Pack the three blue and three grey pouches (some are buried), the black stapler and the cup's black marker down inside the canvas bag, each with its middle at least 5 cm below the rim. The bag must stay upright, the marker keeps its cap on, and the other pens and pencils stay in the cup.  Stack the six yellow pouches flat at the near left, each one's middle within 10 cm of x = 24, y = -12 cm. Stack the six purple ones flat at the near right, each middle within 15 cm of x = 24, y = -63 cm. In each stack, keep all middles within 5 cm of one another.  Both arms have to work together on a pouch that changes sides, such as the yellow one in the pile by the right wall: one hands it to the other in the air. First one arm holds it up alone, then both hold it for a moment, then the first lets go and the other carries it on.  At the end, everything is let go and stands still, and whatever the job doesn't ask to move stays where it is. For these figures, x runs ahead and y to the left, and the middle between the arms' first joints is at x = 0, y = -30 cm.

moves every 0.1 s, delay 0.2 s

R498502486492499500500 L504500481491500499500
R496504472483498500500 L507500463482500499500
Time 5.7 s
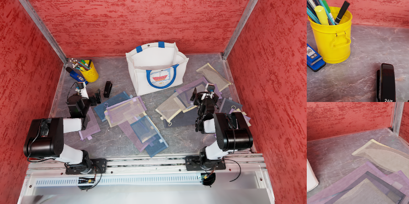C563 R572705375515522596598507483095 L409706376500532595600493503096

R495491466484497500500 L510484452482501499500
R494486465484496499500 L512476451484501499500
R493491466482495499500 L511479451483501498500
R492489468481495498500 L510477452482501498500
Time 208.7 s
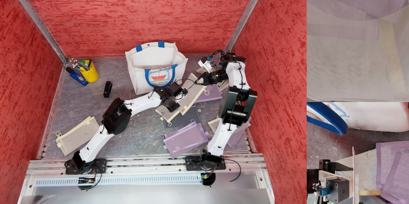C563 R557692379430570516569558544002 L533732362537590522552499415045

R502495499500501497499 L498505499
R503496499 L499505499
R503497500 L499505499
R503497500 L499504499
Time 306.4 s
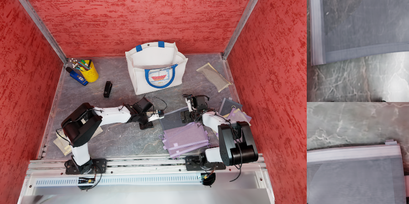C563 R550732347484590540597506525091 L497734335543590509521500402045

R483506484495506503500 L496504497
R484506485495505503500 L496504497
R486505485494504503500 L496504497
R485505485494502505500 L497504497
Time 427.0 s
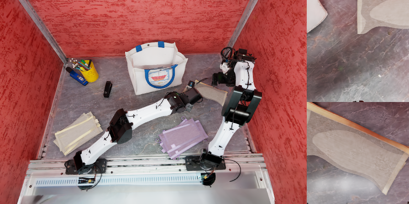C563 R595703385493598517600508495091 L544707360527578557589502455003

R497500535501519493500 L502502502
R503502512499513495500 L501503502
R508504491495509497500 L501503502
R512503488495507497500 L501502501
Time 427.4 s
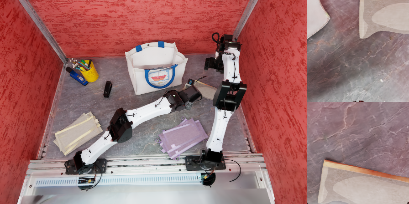C563 R588702406502597523597504476091 L544707362528577557589501455003

R512502491497505497500
R512502493497504497500
R510501494498503498500
R506501495498502499500
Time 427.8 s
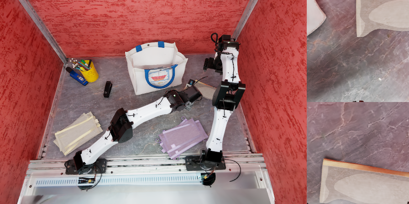C563 R590702404504598520596502472091 L545707361529578556588501453003

R502501498 L499500502
hold
hold
hold
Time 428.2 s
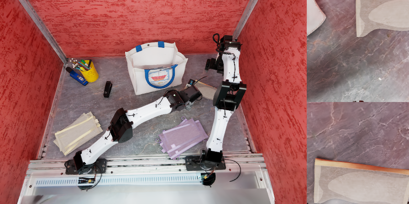C563 R592702403505598518595500470091 L545707361529578556588501453003

hold
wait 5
R501518512504499499500
R502536522507499498500
R502554522505499499500
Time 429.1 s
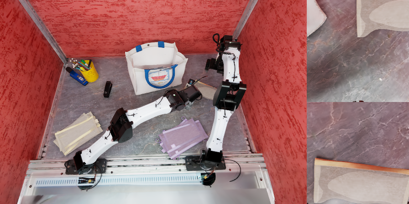C563 R592703403506598519595500470091 L545707362529578556588501453003

R503556522505500499500
R502551521505500499500
R500550515503500499500
R499540508501500500500
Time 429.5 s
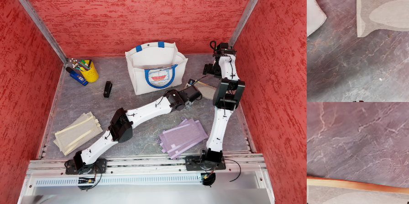C563 R593719406506598519595500470091 L545707362529578556588501453003

R498531504500500500500
R499517503
R498509502
R498505501
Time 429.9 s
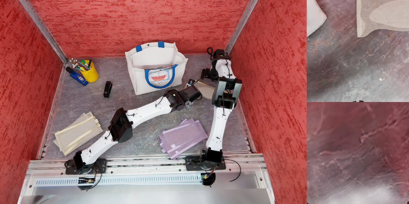C563 R593731407505598518595500470091 L545707362529578556588501453003

R498505500
R498505499
R498505499
R498505499
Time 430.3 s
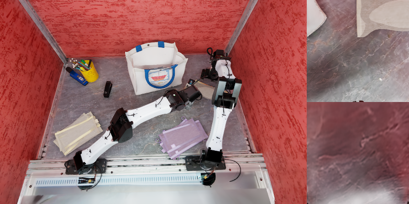C563 R593732408506598519595500470091 L545707362529578556588501453003

R498502500
hold
hold
hold
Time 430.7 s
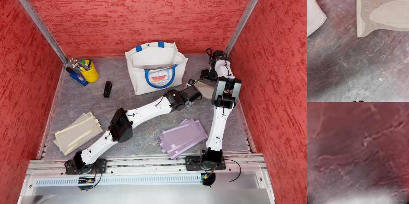C563 R592733408505598518595500470091 L545707362529578556588501453003

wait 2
R501505499
R501510499
R501511499
R501508500
R497508490
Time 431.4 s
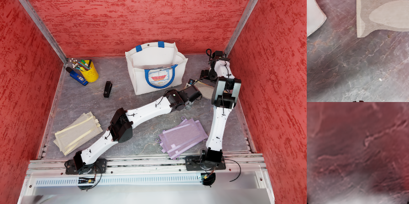C563 R592733408505598518595500470091 L545707362529578556588501453003

R492507479
R487507466497499501500
R483506455492498503500
R480508450489498504500
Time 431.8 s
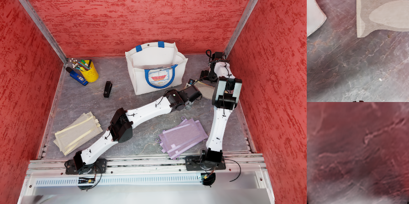C563 R592733406507597522595500470091 L545707362529578556588501453003

R478510447487497504500
R476510445486497505500
R475511444485496505500
R480509455486497504500
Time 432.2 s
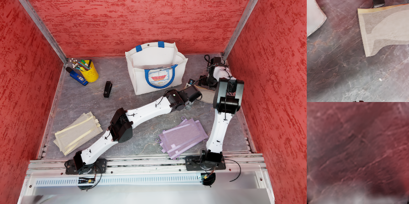C563 R588733396506598520595500470091 L545707362529578556588501453003

R481510456486496504500
R481510456486496504500
R480508452485495504500
R483509459486496504500
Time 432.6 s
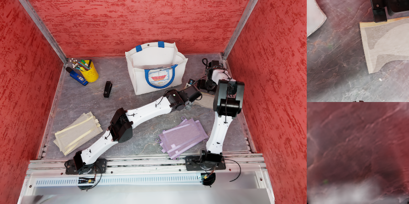C563 R584733388505599516596500471091 L545707362529578556588501453003

R485509462486496504500
R486509463487496504500
R485508461486496504500
R485507461486496504500
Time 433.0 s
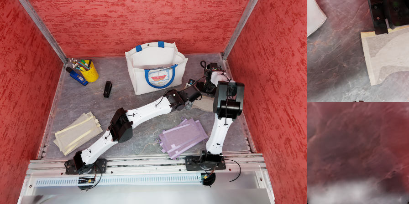C563 R581734384504599513596500472091 L545707362529578556588501453003

R486509463486496503500
R486508463486496503500
R486508463486496503500
R487507464487496504500
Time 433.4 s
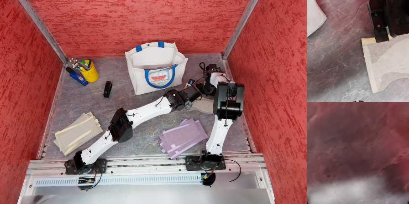C563 R579734380503599511596500473091 L545707362529578556588501453003

R489506466487496503500
R490503469488496503500
R492503471488497503500
R492504472489497503500
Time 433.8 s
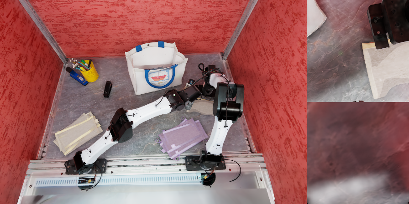C563 R578734378502599510597500474091 L545707362529578556588501453003

R492504474489497503500
R493504475490497503500
R500500500500500500500
hold
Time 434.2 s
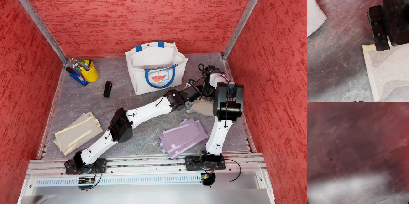C563 R578734377502600509597500474091 L545707362529578556588501453003

hold
R499500498
R499500498
R499500497
R499500498
R499500498
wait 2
R501494499498499501500 L502509502501500499500
R503488499496499501500 L504519503501499498500
R505475503495499501500 L502517502
R508464509497499501500 L502504502501500498500
R508453516499498501500 L503494503502500497500
R510449518500497501500 L504489503502500497500
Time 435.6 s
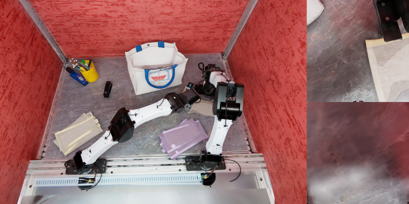C563 R578729379502600505597500475091 L544716361527579555588503453003

R518458493500495505500 L502490502
R524468465499493508500 L502490502
R530474439497493509500 L502490502
R531467435500493508500 L501490501
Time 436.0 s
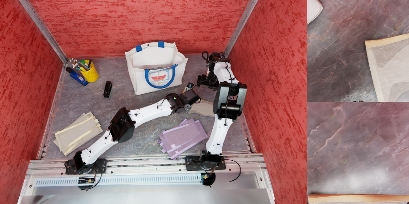C563 R583718381499600505597502477091 L545715362528578556588502453003

R530463441505495506500 L501490501
R529466443506497504500 L501491501
R518476462505498503500 L501491501
R507484482504497502500 L501491501
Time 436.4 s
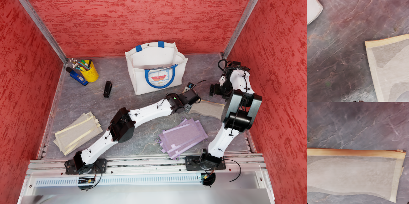C563 R595711359494600503597507476091 L545715362528578556588502453003

R498490498504495502500 L501492501
R495493501503496502500 L501492501
R495493501503497502500 L501492501
R496493500503498502500 L501492501
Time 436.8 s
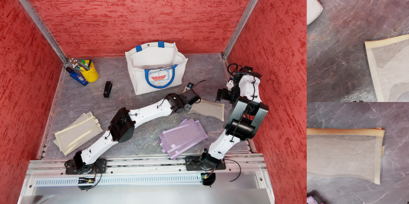C563 R598708354493600504597508476091 L545715362528578556588502453003

R497493500503498501500 L501492501
R498493500 L501492501
R499494500 L501492501
R500497500 L501493501
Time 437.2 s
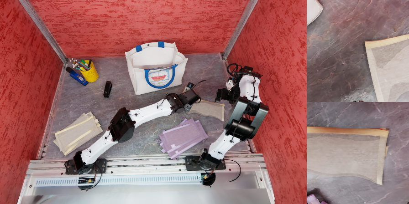C563 R597707354492599505597509479091 L545715362528578556588502453003

L500495500
L499497500
hold
L498503499
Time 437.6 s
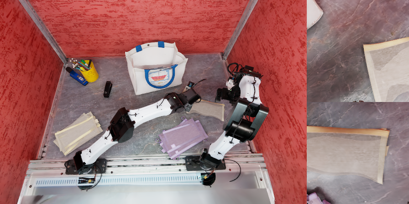C563 R597706354491599506597510479091 L545713362529577556588501453003

L498505499
L499505499
L499505499
L499505499
L499505499
L499505499
L499505499
L499505499
L499504499
L499504499
L499504499
L499504500
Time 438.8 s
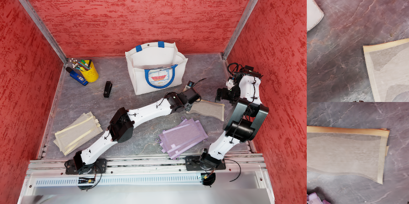C563 R597706354491599506597510479091 L545712362529577557588501453003

L499503500
L500503500
hold
hold
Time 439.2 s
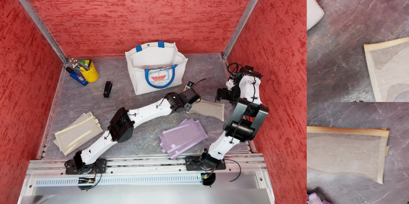C563 R597706354491599506597510479091 L545713362529577556588501453003

hold
R504523504503502498500 L507518502500501498500
R507546508507503497500 L514536504501503497500
R505561501505504497500 L515552505500504499500
R504561500505505498500 L514562505499504500500
R504547504504504498500 L510558504498503501500
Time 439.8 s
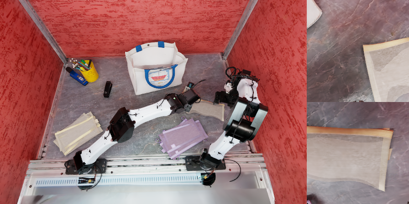C563 R596718351491599506597510478091 L547717363530576557588501453003

R503538504502502499500 L507548504497502501500
R503522505501502500500 L506535503498502500500
R502512503 L506527502
R501506502 L507518501499502498500
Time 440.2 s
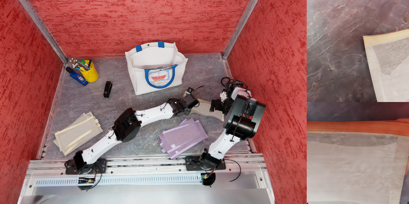C563 R596730350492599506597510476091 L547732364528578556588503452003

R500505500 L506515499
R500505499 L504516498498502500500
R500505499 L503517498498502500500
R499505498 L503517497498502500500
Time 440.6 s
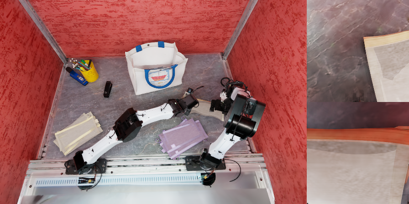C563 R596731351492599507597509476091 L548732365529577557588502452003

R499505498 L503517497498502500500
R499504498 L502516497498502501500
R500503499 L501513498
L499509498
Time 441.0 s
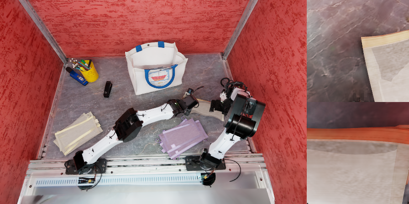C563 R596732350492599507596510475091 L549733365530577556587501451003

L499510498
L498509498
L498509497498500502500
R499502500 L497509497498500502500
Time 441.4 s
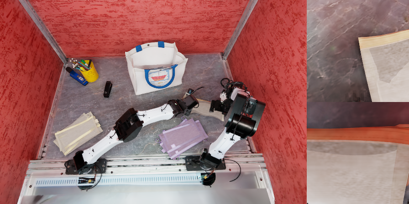C563 R596732350492599507596510475091 L549733365531577556587501451003

R499506500 L497509498498500502500
R500507500 L496509497498500503500
R500507501 L496508497498500503500
R492505502 L495508497498500503500
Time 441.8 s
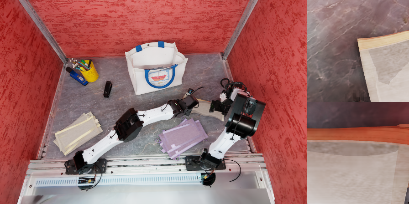C563 R596733350492599507596510475091 L550733365532576556587500451003

R485504504 L495509497498500503500
R485502504 L495509497498500503500
R481501504 L495508497498500503500
R478500504500498503500 L495508497498500503500
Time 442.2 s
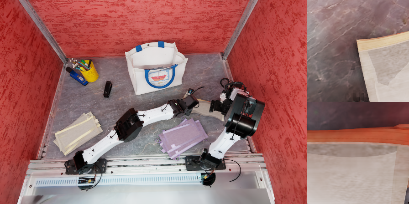C563 R596733351494600506596507473091 L550733365532576556587500451003

R478500504500498504500 L495508497498500503500
R479499503501499504500 L496508497
R480497503501499505500 L496508498
R480497503501499505500 L496507498
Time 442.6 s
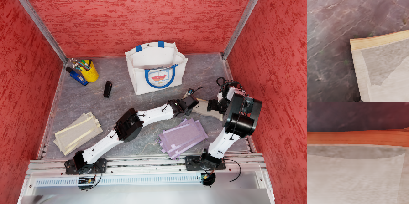C563 R592733352495600506596506474091 L550733365532576556587500451003

R478497504502499506500 L495508497
R477498504502498506500 L495508497
R478498504502498507500 L496508496
R479498503502497507500 L496508496
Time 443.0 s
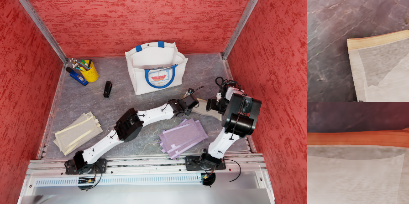C563 R592733352496600506596506472092 L550733365531576556587501451003

R479497503502497507500 L496508496
R479497503502497507500 L497508495
R500500500500500500500 L497508496
L496508496
L497508496
R498500500 L497508495
R497500500 L497508496
R498500500 L497508495
L496508496
L496508496
L497508495
L497508495
L496508496
L496508496
R493497503501498502500 L497508496
R488495506503497504500 L496508496
R485487508511495507500 L497508495
R483480510519493510500 L497508496
R482468508527497518485 L496508495
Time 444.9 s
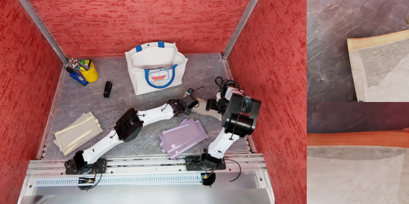C563 R592733352496600506596505472092 L549733365531576557587501451003

R483458510533501524485 L497508495
R482452511532502529479 L499508494
R480451510529500532487 L499508493498501501500
R477453508525493534481 L500508492497502501500
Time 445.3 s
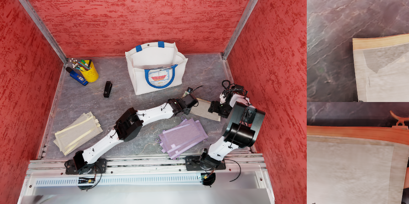C563 R591727349485596524593522469075 L548733367530576557588502452002

R473454504522487535487 L500508492497502501500
R473457505516487534480 L501508491497502501500
R475463504509490534487 L501508491497502501500
R480467503499492524477 L501508491497502501500
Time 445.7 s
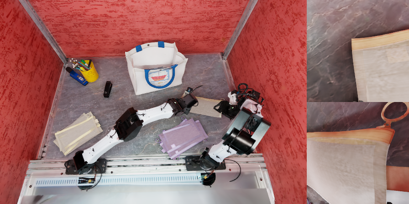C563 R589716350457579544581555479047 L548733367529576558588502453002

R482466502492493515483 L501508491497502501500
R484466504491493509467 L501508491497502501500
R486471505490494507476 L501508491497502501500
R489479503493496505492 L501508491497502501500
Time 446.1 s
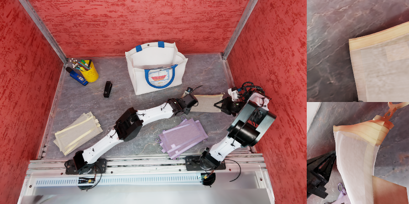C563 R586709352441571539570568481016 L548733367529576558588502453002

R497494500494496497500 L501508491497502501500
R497496497496497496500 L501508491497502501500
R497496497497498496500 L501508491497502501500
R499497496497498496499 L501508491497502501500
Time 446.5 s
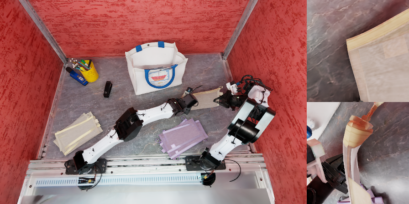C563 R582702356435567535566573483002 L548733367529576558588502453002

R500497496497499496499 L501508491497502501500
R500497496497499496499 L501508491497502501500
R500497496497499496499 L501508491497502501500
R500497496497499496499 L501508491497502501500
R500497496497499496499 L501508491497502501500
R501498495497499497499 L501508491497502501500
R502499496498499498499 L501508491497502501500
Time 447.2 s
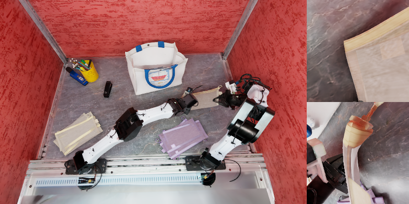C563 R581701356436569534568572483002 L548733367529576558588502453002

R502500497 L501508491497502501500
R502501498 L501508491497502501500
R502501499 L501508491497502501500
R502501499 L501508491497502501500
